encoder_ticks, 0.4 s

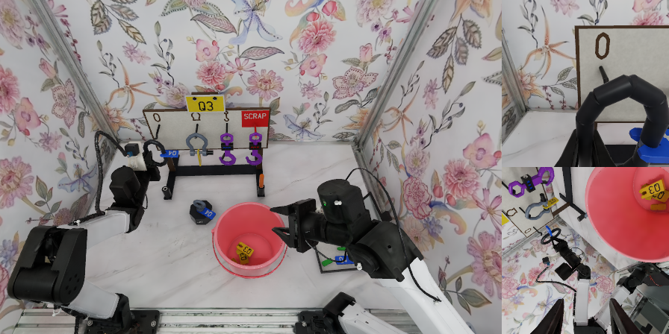R joints 37 49 71 -57 -17 112, 165 -120 336, 45 70 -56, -72 -9 -69, 44. L joints -5 88 39 47 -7 -1, 455 285 239, 100 3 -3, 3 -100 0, 14. Camera -130 -55 880, 64 0 -77, 0 -100 1
2464,2606,2851,1398,1857,3317,44,1987,3054,2494,2582,1970,2040,14

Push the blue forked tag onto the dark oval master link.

2464,2606,2851,1398,1857,3317,44,1988,3058,2496,2579,1972,2040,0
